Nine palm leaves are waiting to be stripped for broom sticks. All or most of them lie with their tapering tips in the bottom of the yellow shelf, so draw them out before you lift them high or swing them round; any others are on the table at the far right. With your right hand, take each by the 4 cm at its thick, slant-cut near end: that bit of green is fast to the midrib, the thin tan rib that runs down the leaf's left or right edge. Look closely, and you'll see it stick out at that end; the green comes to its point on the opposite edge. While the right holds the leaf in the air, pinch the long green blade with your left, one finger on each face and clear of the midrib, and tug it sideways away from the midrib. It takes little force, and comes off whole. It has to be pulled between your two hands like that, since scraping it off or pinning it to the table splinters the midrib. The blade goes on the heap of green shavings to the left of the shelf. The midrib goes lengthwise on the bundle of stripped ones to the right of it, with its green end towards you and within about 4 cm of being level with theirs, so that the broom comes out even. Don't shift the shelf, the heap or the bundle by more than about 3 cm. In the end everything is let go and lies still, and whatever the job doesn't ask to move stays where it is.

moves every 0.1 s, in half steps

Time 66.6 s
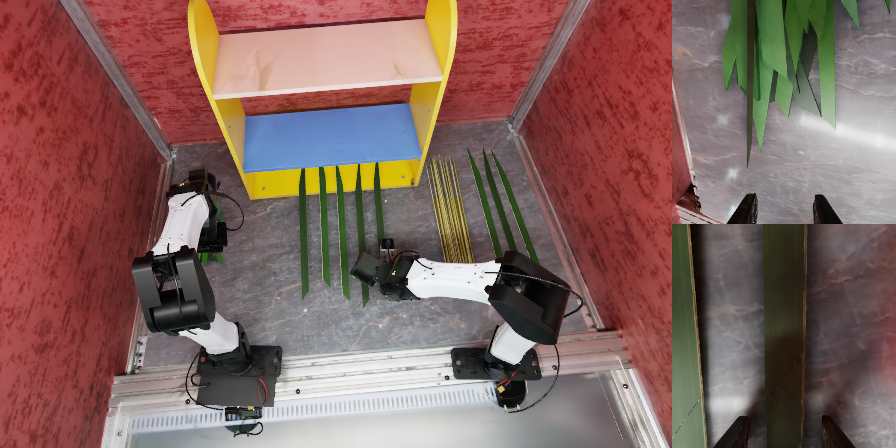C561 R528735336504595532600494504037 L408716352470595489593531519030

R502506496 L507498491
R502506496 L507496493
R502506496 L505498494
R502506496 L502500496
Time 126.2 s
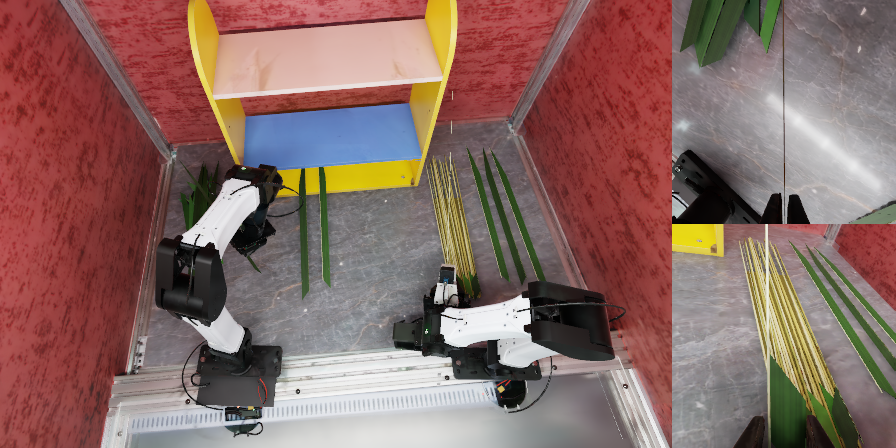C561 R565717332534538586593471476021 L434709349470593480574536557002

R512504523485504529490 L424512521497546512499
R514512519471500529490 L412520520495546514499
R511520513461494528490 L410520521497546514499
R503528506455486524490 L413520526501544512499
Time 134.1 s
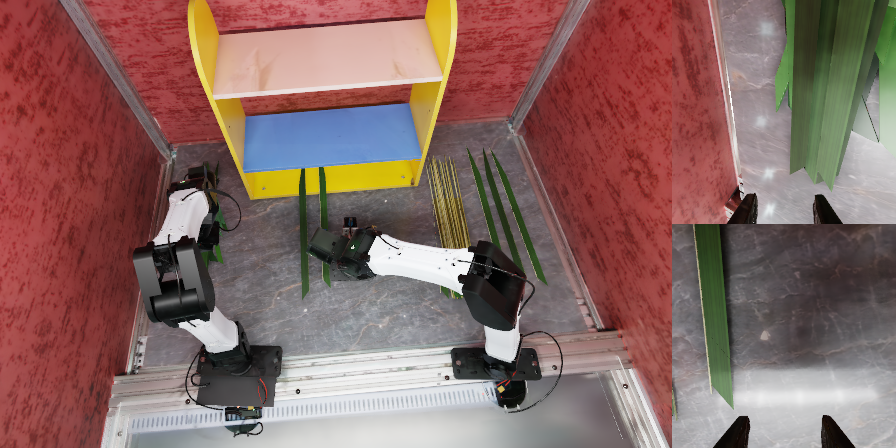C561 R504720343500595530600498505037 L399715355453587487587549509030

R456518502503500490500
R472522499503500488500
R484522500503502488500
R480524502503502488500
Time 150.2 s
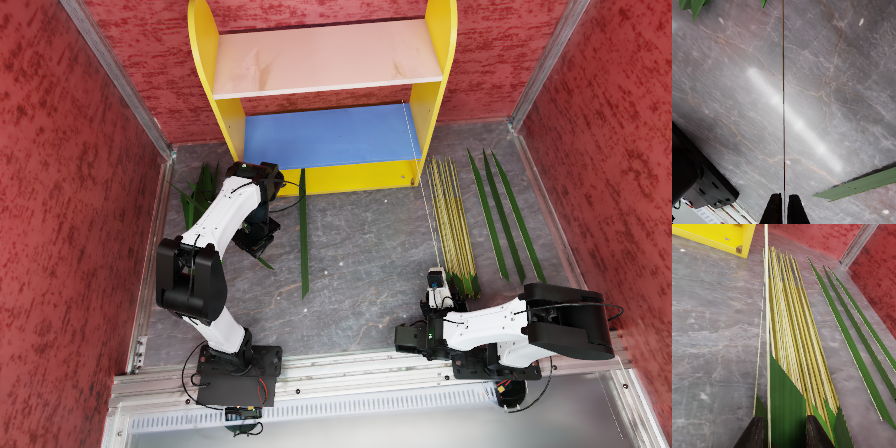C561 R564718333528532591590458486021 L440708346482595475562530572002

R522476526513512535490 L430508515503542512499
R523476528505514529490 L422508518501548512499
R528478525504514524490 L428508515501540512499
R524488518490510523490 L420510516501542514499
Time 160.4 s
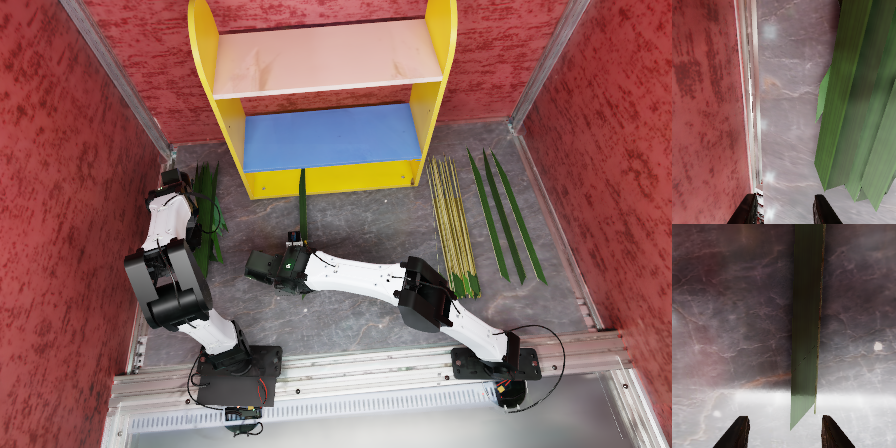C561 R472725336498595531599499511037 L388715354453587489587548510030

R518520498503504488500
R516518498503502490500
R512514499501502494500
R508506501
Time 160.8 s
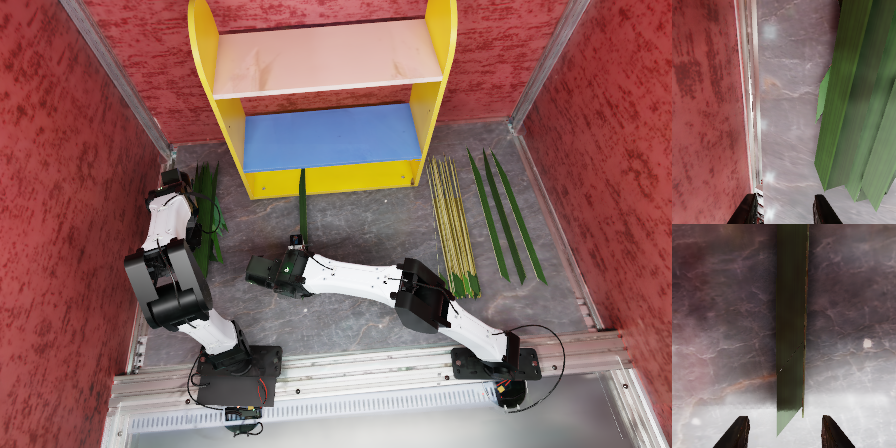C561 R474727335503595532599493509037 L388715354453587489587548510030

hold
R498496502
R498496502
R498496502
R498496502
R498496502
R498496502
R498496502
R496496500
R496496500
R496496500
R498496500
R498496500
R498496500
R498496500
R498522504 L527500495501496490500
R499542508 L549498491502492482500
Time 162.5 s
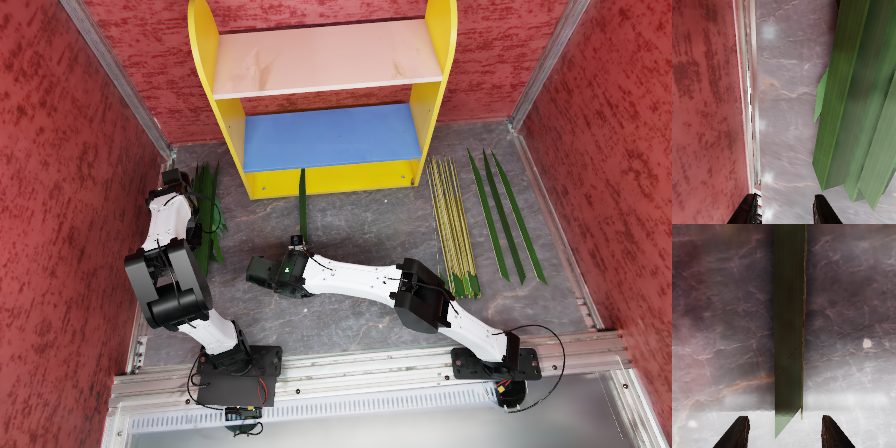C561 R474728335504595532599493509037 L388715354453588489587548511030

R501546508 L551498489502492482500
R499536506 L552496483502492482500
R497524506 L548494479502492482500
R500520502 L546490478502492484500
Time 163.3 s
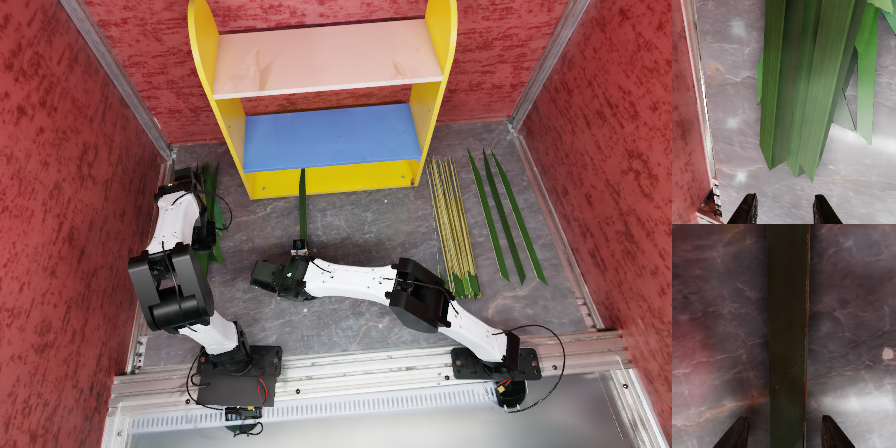C561 R475735336503595532599494509037 L400715354467594490592534517030

R504512500 L528492479499496490500
R506514501 L528492481499496490500
R506512501 L522492482499498492500
R506510499 L516492481
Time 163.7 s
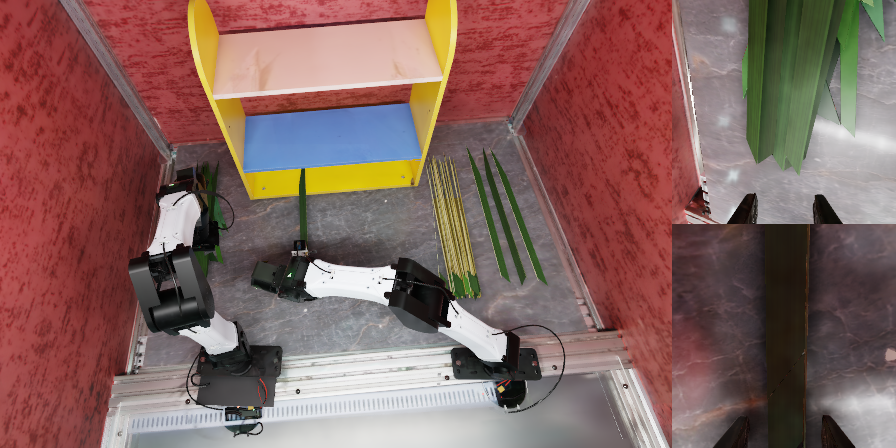C561 R475735336503595532599494509037 L403715353470595490593531519030

R504506500 L512492483
R504506500 L510492485
R504506500 L508492485
R504506500 L506492484
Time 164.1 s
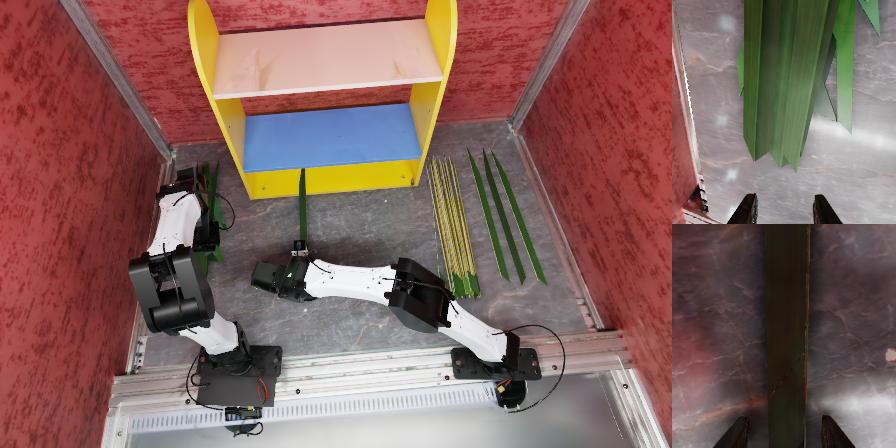C561 R475735336503595532599494509037 L404715352471595489593530519030

R504506500 L505494486
R504506500 L503498490
R504506498 L503502492
R504506498 L503504494
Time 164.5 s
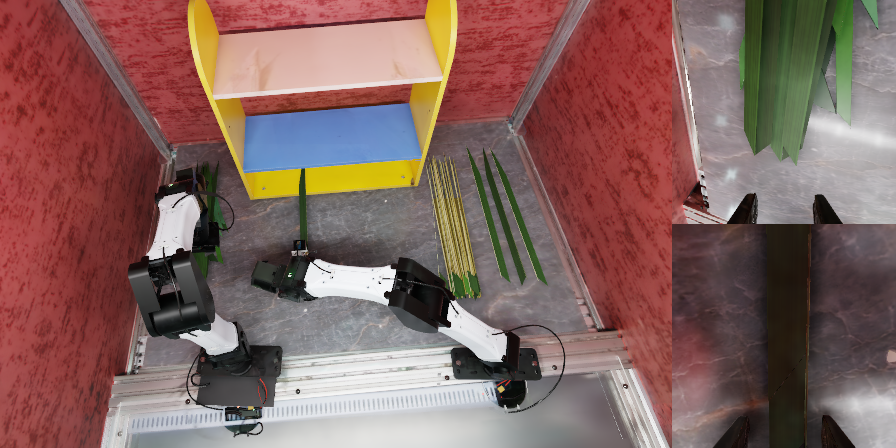C561 R475735336502595533599494509037 L404713351472595489594530519030

R504506498 L500504496
R504506498 L500504498
R504506498 L500504498
R504506498
R504506498
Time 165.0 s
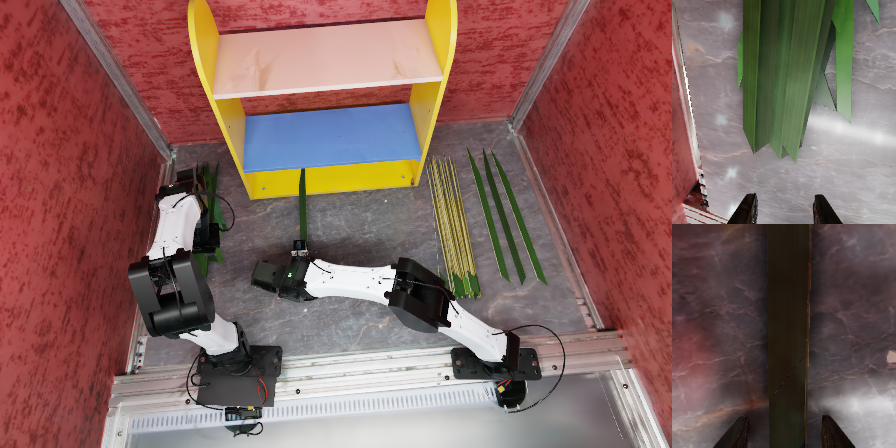C561 R475735336502595533599494509037 L404714351472595489594530519030

R504506498
R504506498
R504506498498500498481 L522500498503496492500
R504506498498500498481 L545498494506494484500
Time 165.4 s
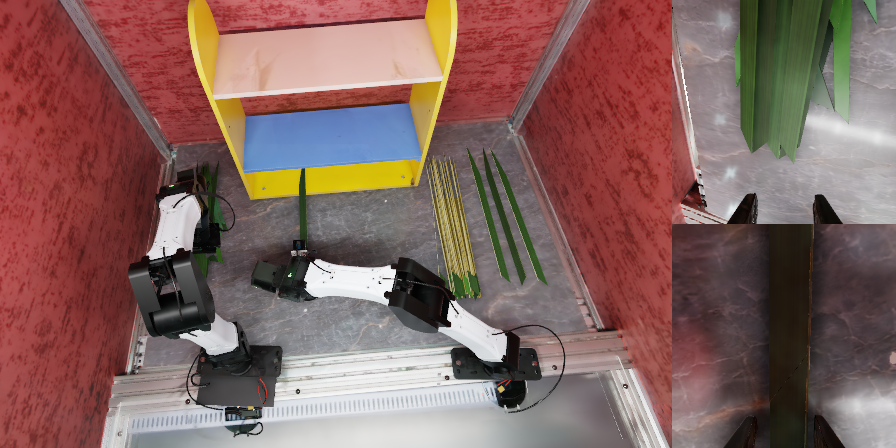C561 R474735336502594533599495509025 L405714351473596489594528519030

R506506499498500496471 L572496487508490477500
R504506496498500496479 L586494480509488471500
R504506496498500496480 L568494483506488477500
R520492502508500503480 L558496486504488478500
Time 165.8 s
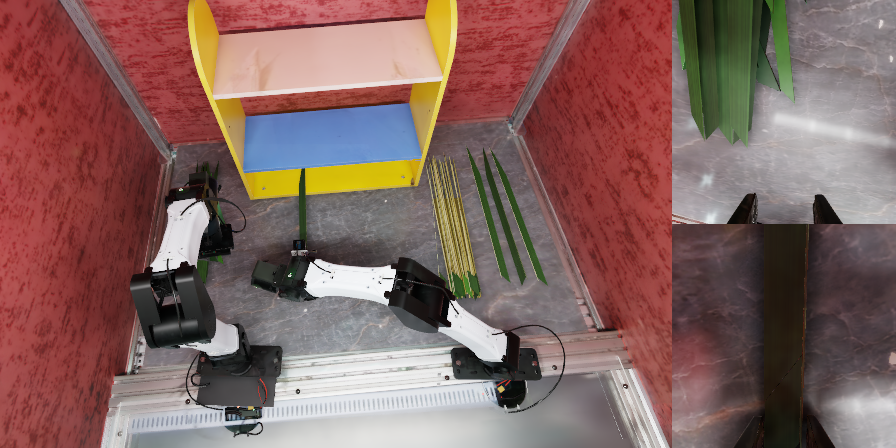C561 R474735336502594533599495509021 L416713349485599493596517523030

R536478505517500510480 L549498489504488480500
R547462491515500513490 L566498484508486479500
R541446476510500517490 L582494482514486477500
R514440479508500521490 L574494485514486479500
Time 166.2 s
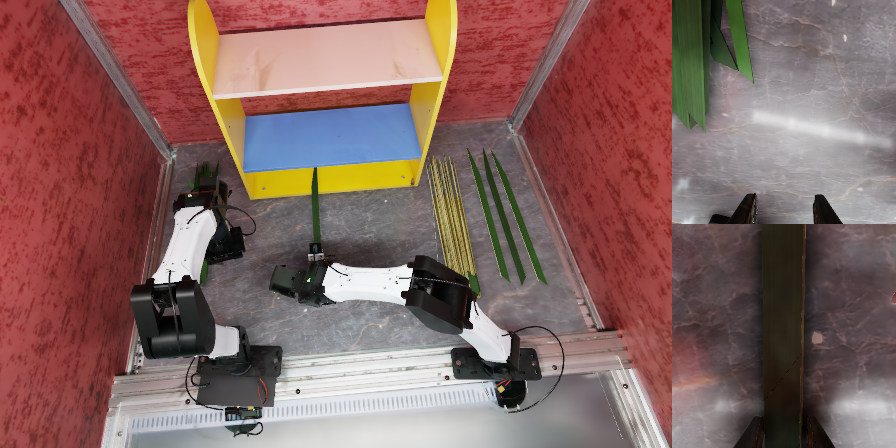C561 R485735334503594535599494509021 L424713346492600495596509527030

R505430470505498527490 L575492489516484477500
R504426460503496532490 L579494494516482475500
R513426447499494534490 L589494493519482474500
R502434460499496532490 L570494501516486479500
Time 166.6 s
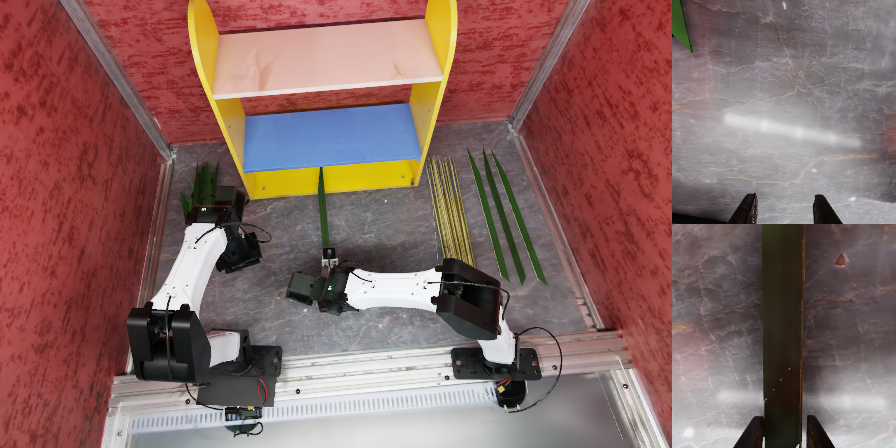C561 R493729327496594533599499512021 L438712342504600504595495532030

R500438462497494534490 L570492503518484478500
R506446458495490536490 L574492503518484476500
R523448448493486535490 L587492498521482472500
R506448458497488532490 L570490505518486478500
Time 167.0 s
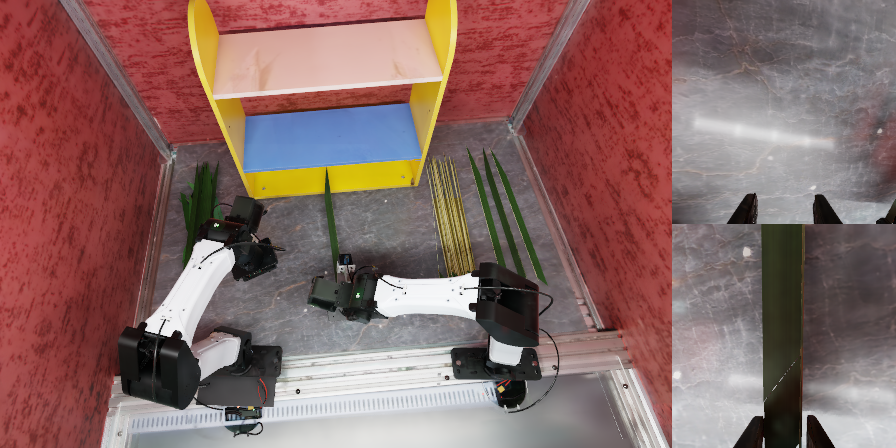C561 R501726321487595528598509515021 L450712339514598511592483535030

R500446462497482536490 L569490509518484476500
R508454463495476536490 L575490509519484474500
R524458460493474533490 L582488506519484472500
R524452464492468537490 L590484505521484468500
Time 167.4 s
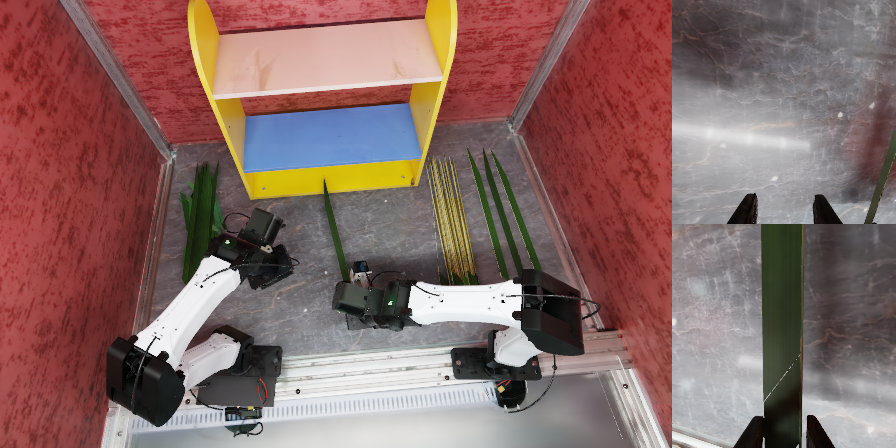C561 R509724315476595521595519524021 L461712336524595518589471536030

R521452470492464539490 L592482509523482466500
R514458479495468534490 L575484511519482470500
R516460483495462534490 L577480516521480468500
R515460485493456535490 L581478518523480468500
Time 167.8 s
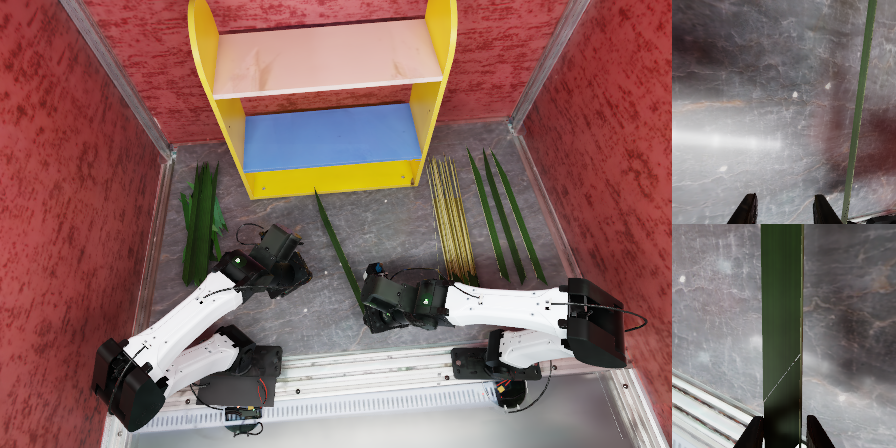C561 R517722312464593511588531535021 L473712333536590525582457537030

R511464489495464532490 L567480519521482474500
R513462493497458532490 L572476519523482470500
R517462496497452534490 L578474522523480466500
R514468499499460528490 L564476520523482472500
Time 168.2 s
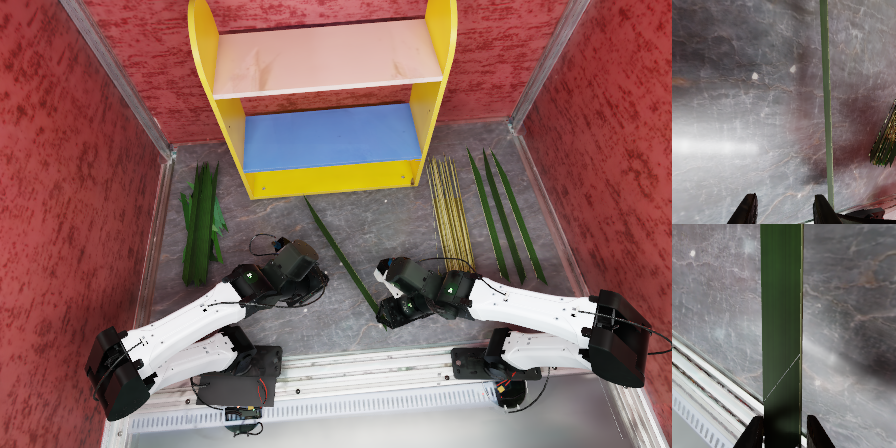C561 R524721314454589500580541544021 L483712330545584531576446536030

R514466503501458528490 L570472521523482468500
R508468501503456528490 L572470525523480466500
R513470507503462526490 L570474523521482468500
R503470508508470525490 L566476523519484470500
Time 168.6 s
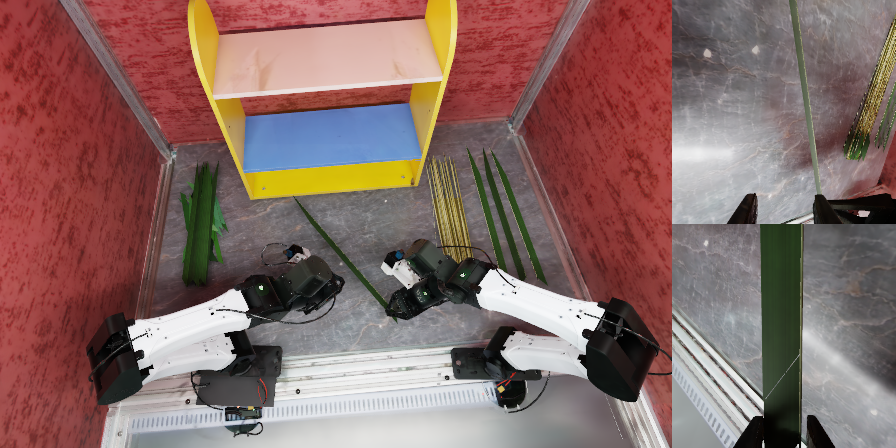C561 R528720317447585492570548553021 L492712329552576538568436535030

R493468507512476525490 L558474526519482474500
R487468511512482523490 L552476525518484476500
R487470513512488521490 L544476522516486477500
R483470514512490519490 L536478524514488479500
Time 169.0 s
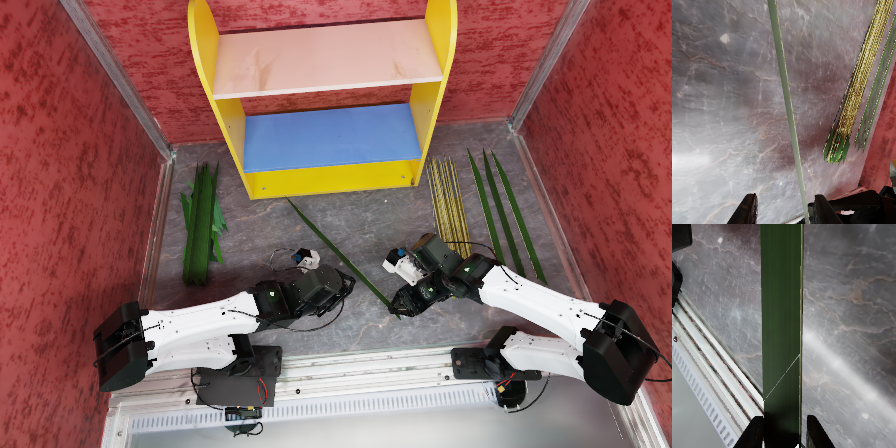C561 R529719318444582490564551558021 L498713329555571544562430535030

R483470514512492519490 L532478521514490481500
R482470516512494519490 L532480519512490483500
R482472518512496519490 L532482517512492485500
R482472518512496519490 L531482515512492485500
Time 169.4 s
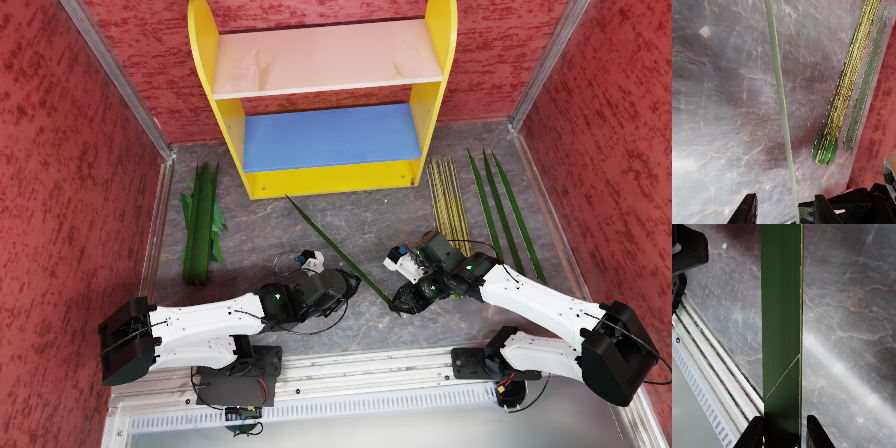C561 R529719320442581491562552559021 L501712329558567547558426535030

R481472514512494517490 L523482516511492487500
R481472512513494515490 L517482516509494489500
R479472508511494515490 L512482517509494491500
R481472508511496515490 L511486515507496493500
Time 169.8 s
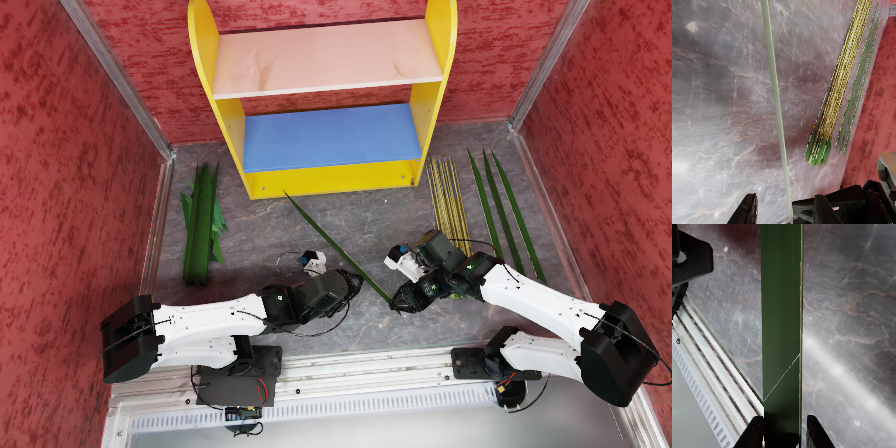C561 R529719320441580491561552560021 L503712329559565548555424534030

R481472508509496515490 L509488513507496495500
R481474508509496513490 L509488513507496495500
R483476508509496511490 L507490511506496497500
R487480507507498509490 L505492509504498496500
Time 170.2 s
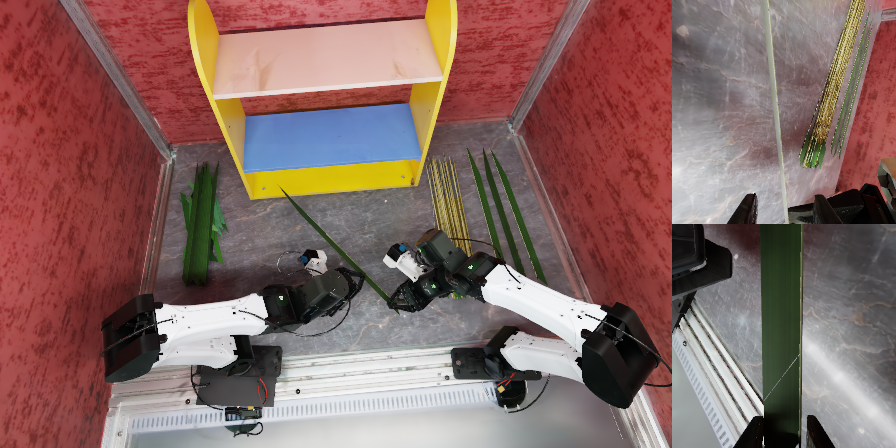C561 R528717321438578492559553561021 L504711331559563550554422533030

R491484505505498507490 L504494504
R493490505 L502496502
R496494504
R498496502
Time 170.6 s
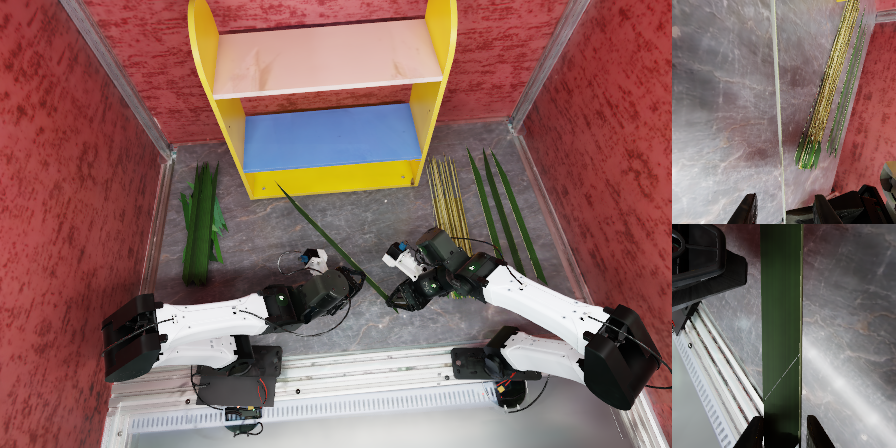C561 R527716321436577493557553563021 L504710331560561551552421533030

hold
hold
hold
hold
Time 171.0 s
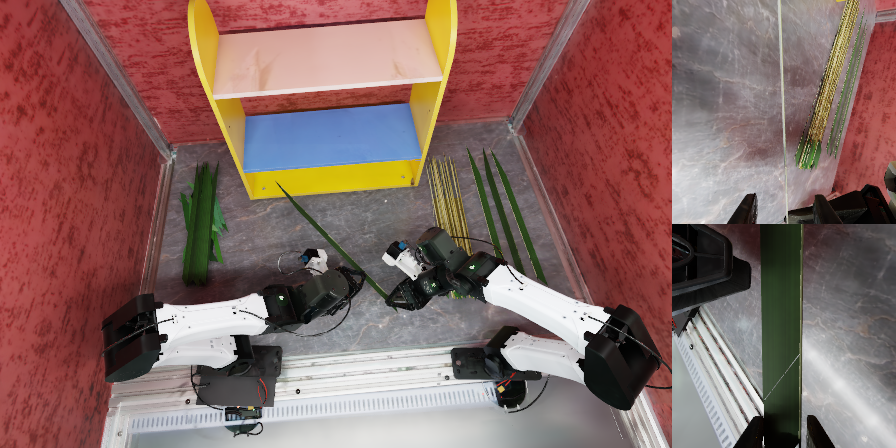C561 R526715322436576494556553563021 L504710331560561551552421532030

hold
hold
L513512513498496500500
L524524524496494498500
L524522524496494496500
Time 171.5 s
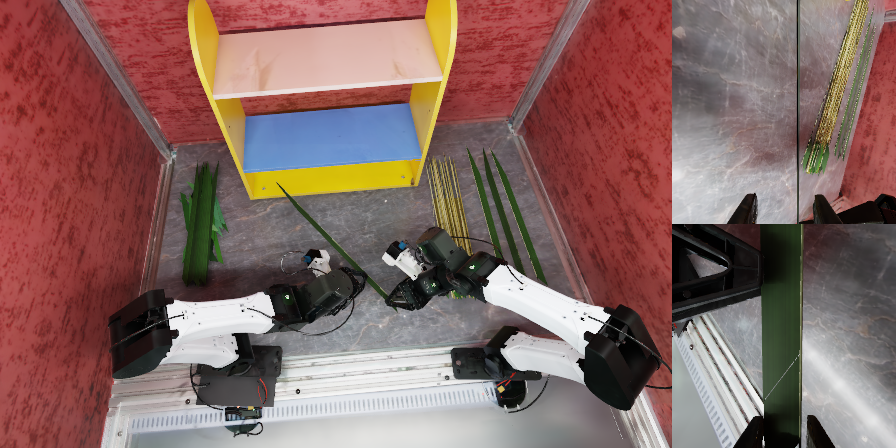C561 R526715322436576494557553563021 L505714332558564551555423534030

L516500518499496492500
L513480507501498488500
L510482503499498490486
L508486503499500492486
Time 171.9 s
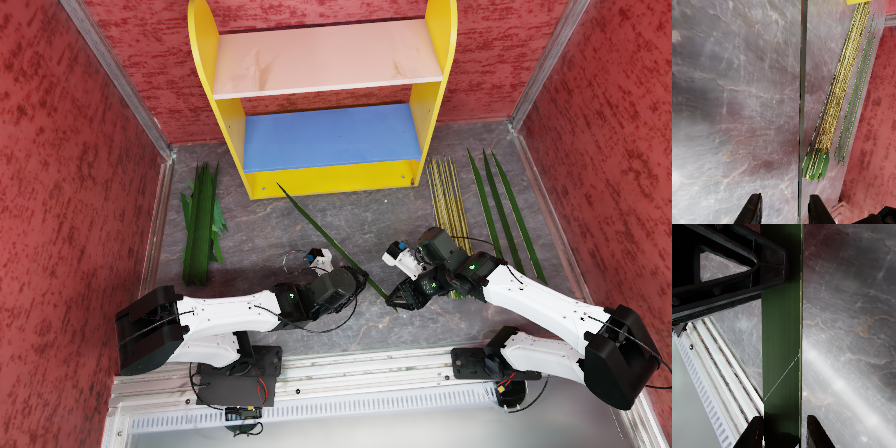C561 R526715322436576494557553563021 L506715334558563552553423534021

L506486503499500492491
L504488502499500494500
L504488500499500494500
L504488500
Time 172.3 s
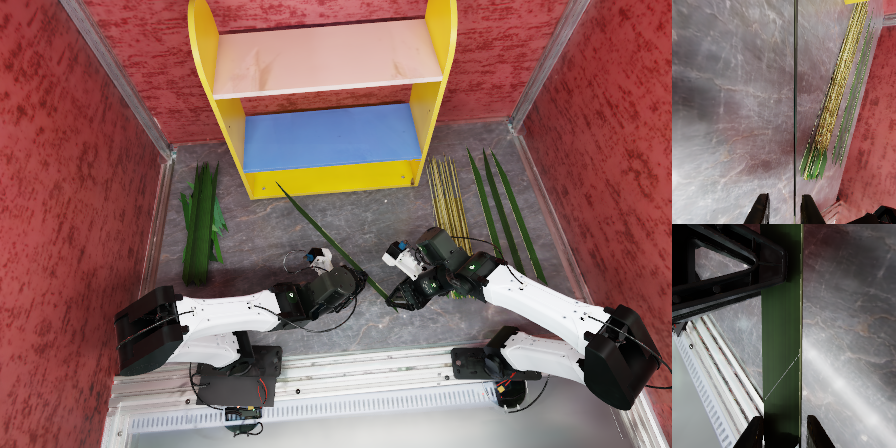C561 R526715322436576494557553563021 L507714334559562552553422534016

L504490500498498496485
L504492500498498496485
L502496502
hold
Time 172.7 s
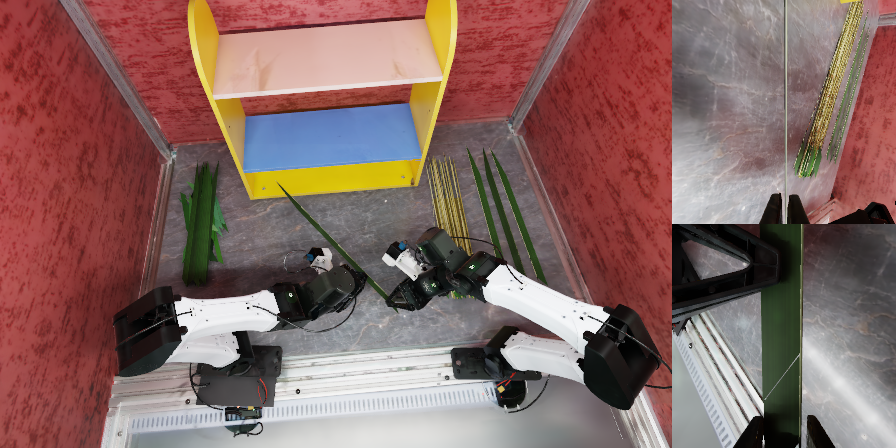C561 R527715322436577493557553563021 L507713334560561552551421534002

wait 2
L493490491
L484482482
L471470469
L461464464
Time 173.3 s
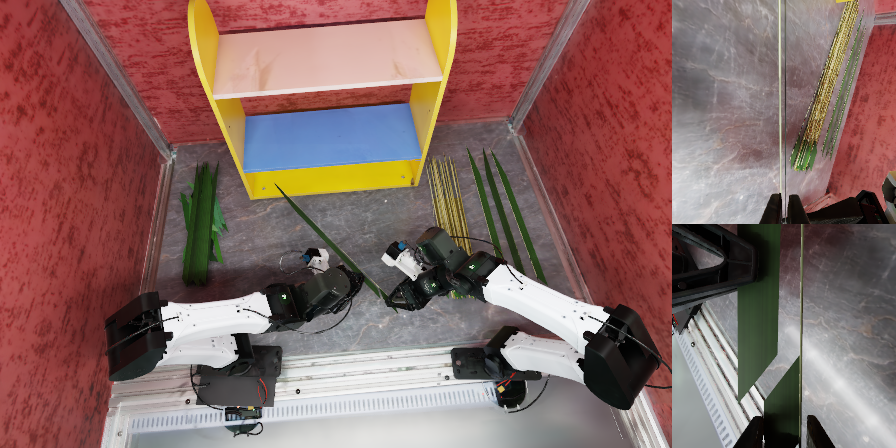C561 R526715321436576493556553564021 L505709331561560551549420535002

R502504502 L468480473
L477498488501498508499
L486514499501496510499
L490514499501498510499
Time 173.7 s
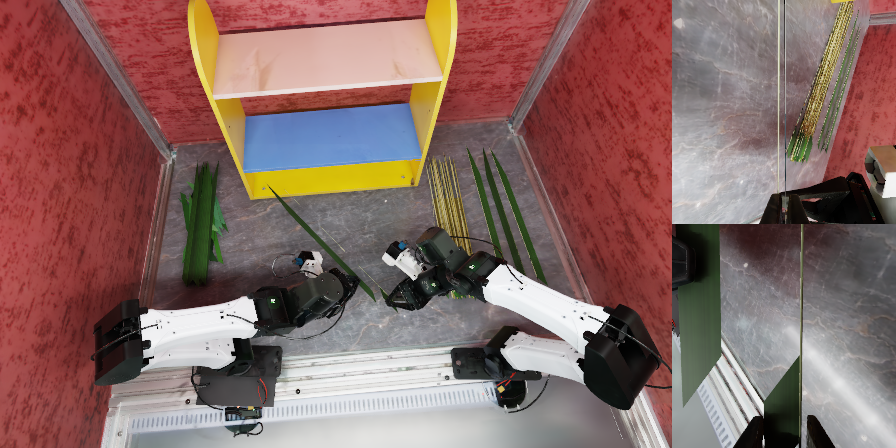C561 R526715322436577494557553563021 L502707329561560551549420535002

L494510499501498508499
L496508500501498506499
L498504500
hold
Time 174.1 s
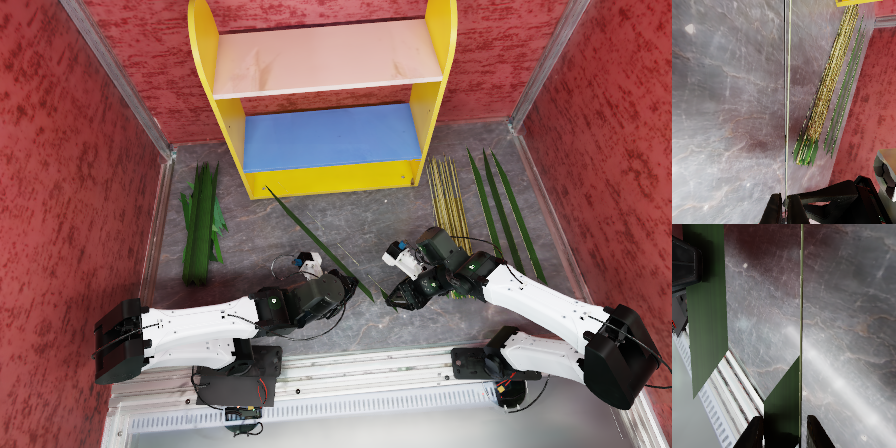C561 R526715322436577494557553563021 L501708329559561552550421535002

hold
hold
hold
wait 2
R509498493508500503490 L484502500498500504499
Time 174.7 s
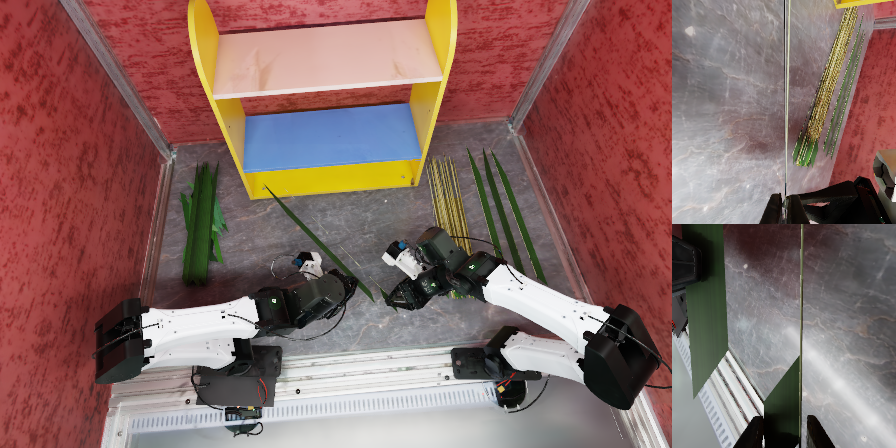C561 R526715322436576494557553563021 L501708329559562553551421535002

R515492487518498506490 L466504503493498507499
R527480487531500513490 L439508504489496511499
R533468491542500518490 L419508504485496515499
R522474496535498513490 L438512498487498513499
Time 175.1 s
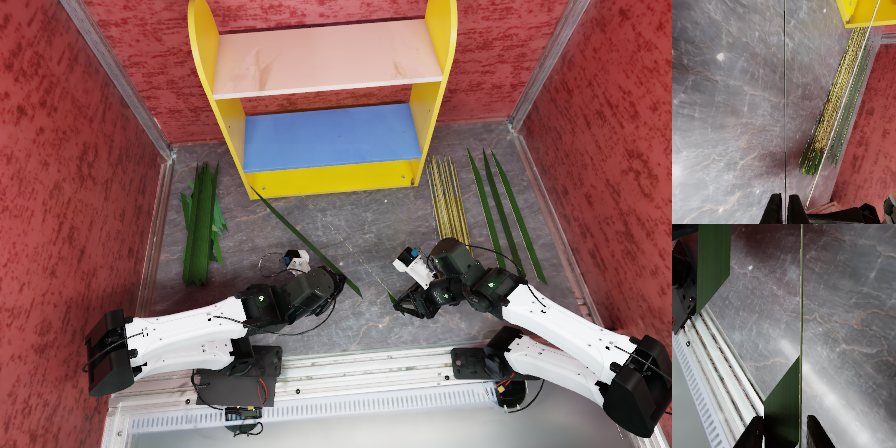C561 R531712319431572504554548569021 L493707331554565553551424541002

R527474507537502516490 L434520496484504519499
R533474515539506516490 L428526495482506522499
R531484511531506513490 L440520498484506517499
R534472519535508515490 L438516494484510517499
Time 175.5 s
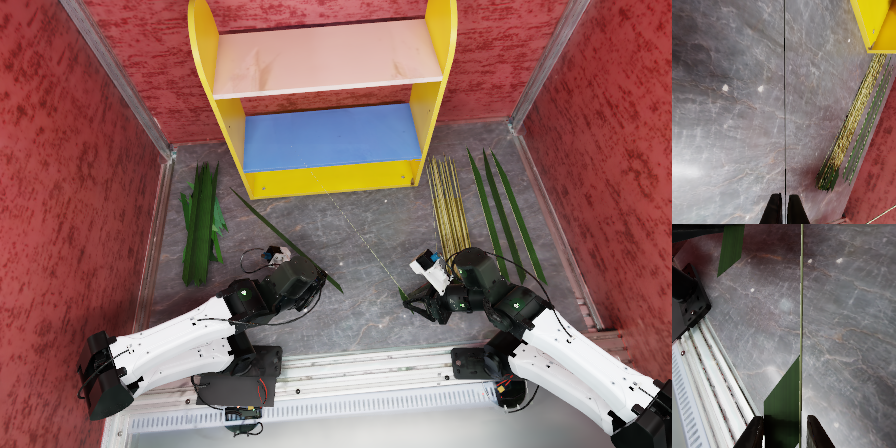C561 R536708320425563519553540575021 L482708332547572551555431547002

R540470526534510517490 L434520494482512518499
R555472535538518520490 L420520500480514522499
R555462533540516524490 L418520500478518522499
R557464534538516522490 L424518497478524522499
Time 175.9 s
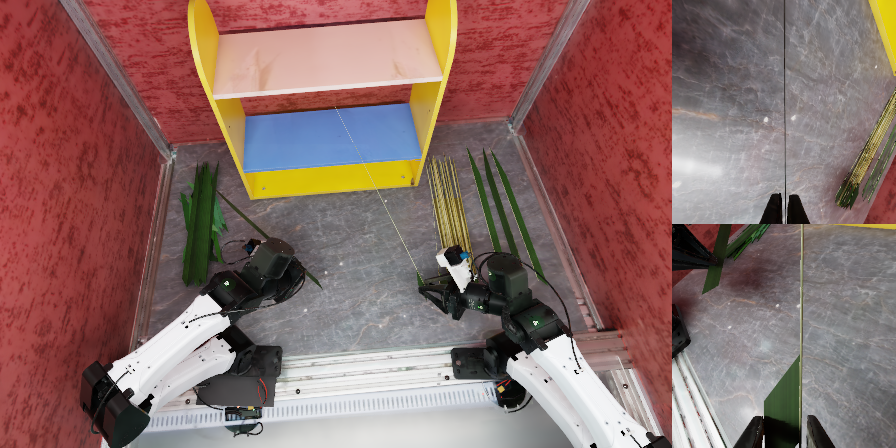C561 R545704326424551540560532573021 L470709336539579547559440554002

R557466534534516521490 L428520495476530522499
R531476515525506514490 L459516486483530514499
R529472515525504512490 L461518488483532512499
R534468521527508513490 L455514492483534512499
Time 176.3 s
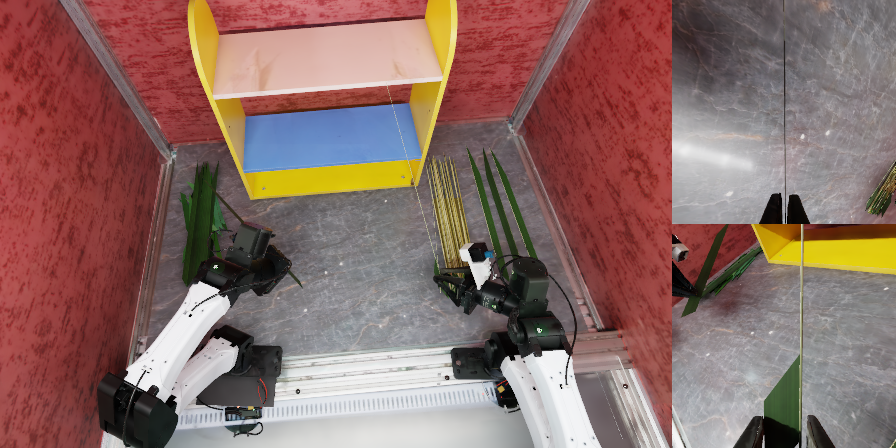C561 R554701331427539556567530568021 L459711338533587536568452555002

R538472526525512510490 L460506498487526509499
R542474526523516506490 L456502502489530509499
R544476526524518504490 L452508499487536511499
R542480526520518502490 L454504500489530507499
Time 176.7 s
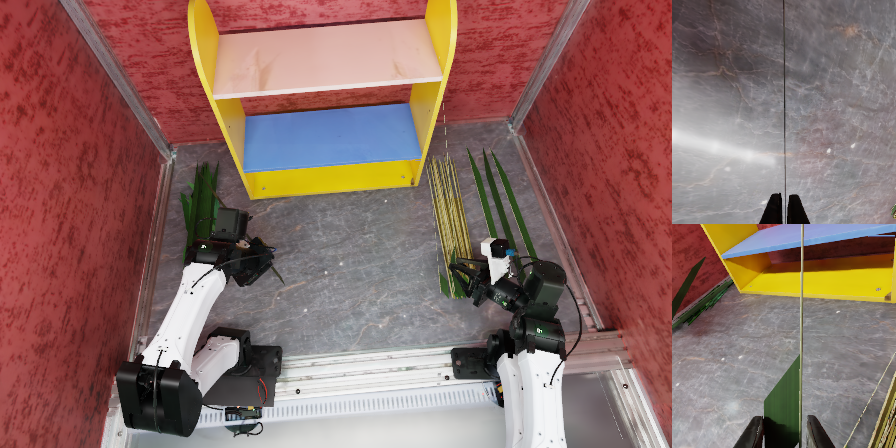C561 R566699338437530572578528557021 L447712342527592527575462554002

R544490524512522497490 L449504503489534507499
R546494523505524494490 L448506501489540507499
R540498518503522494490 L456504502490534503499
R547510517491526491490 L449506503492536503499
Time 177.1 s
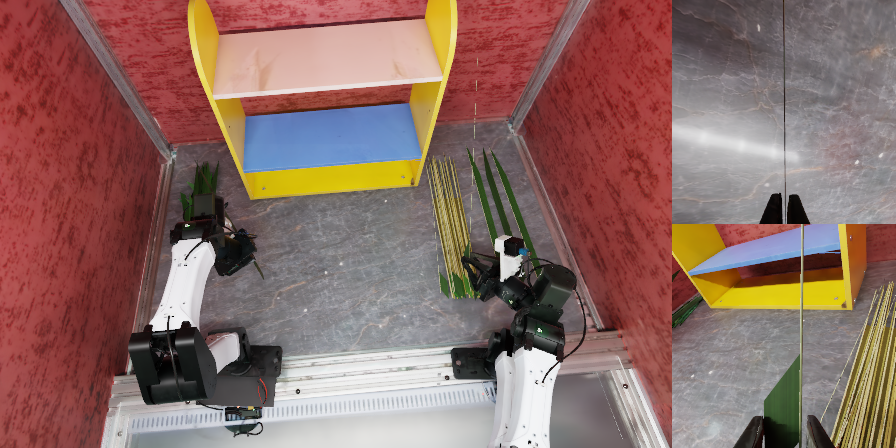C561 R572699341447529579584526547021 L438712346524595520582469548002

R545522512483528486490 L446506501492538501499
R535518509483522488490 L460504498494530499499
R534522505479524484490 L458508498494532499499
R532528501474526479490 L456510498494534497499
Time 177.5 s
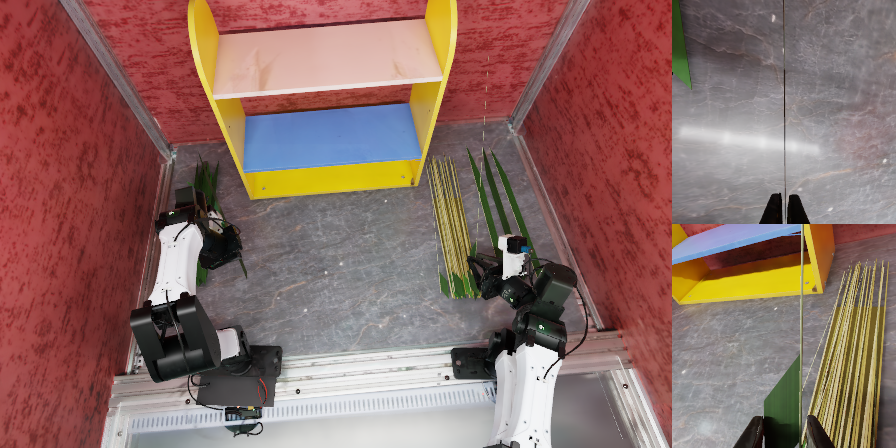C561 R577703342457538582590527535021 L429713348523596514589473538002

R528538497464526476490 L441514502492532497499
R527544493458526474490 L435518504494532497499
R527550491454528473490 L440520500494532497499
R527552487455530471490 L440520500496532498499
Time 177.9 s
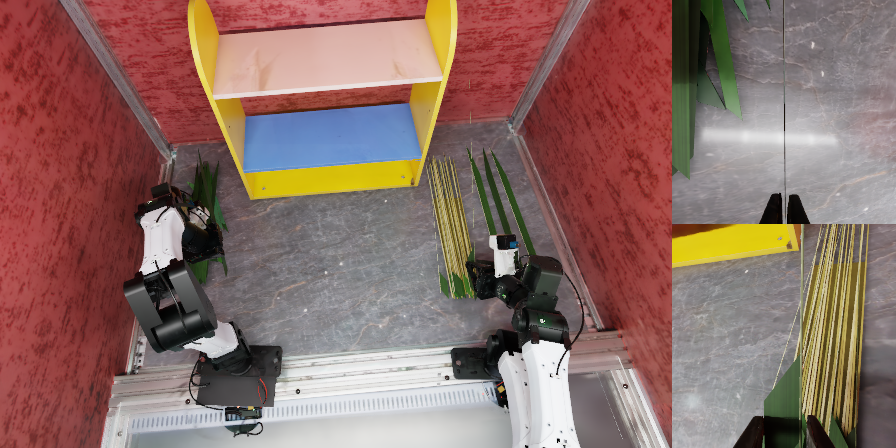C561 R578711341470561574595520522021 L416716352523597508593476527002

R525552486455528469490 L438522500496530496499
R527546487459528468490 L442524500496530496499
R527526493472524475490 L464518495496524496499
R525518494478522476490 L473518493497520494499
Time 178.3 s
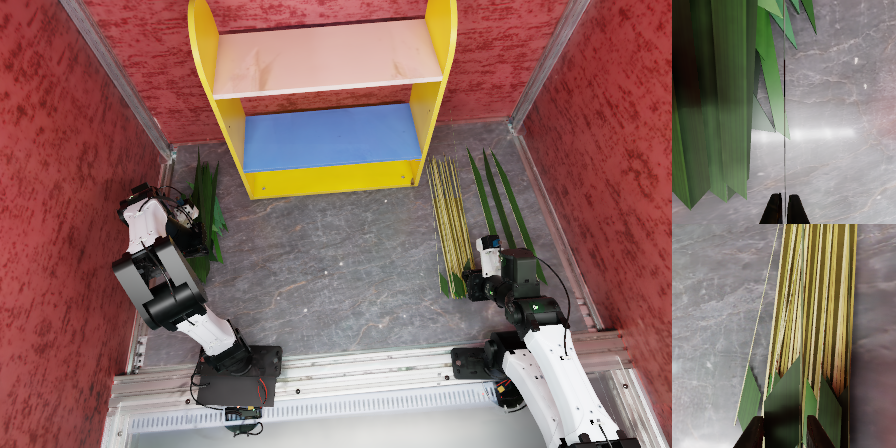C561 R579720338484579560599511512021 L406720355522597505596477517002

R520512496482518478490 L477516494497518494499
R512512497482514480490 L472516495497514492499
R512510497484514482490 L478516494497512492499
R510502499487512487490 L487514491497510492499
